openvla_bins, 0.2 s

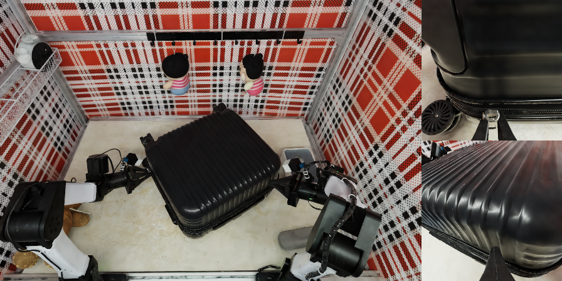R 214 146 810, -83 -13 54, 52 -53 67, 0. L -242 128 916, 80 -12 59, 51 65 -56, 9. Camera 885, -1 -64 -77

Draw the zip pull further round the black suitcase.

128 128 128 128 128 128 0 125 124 132 128 135 129 23
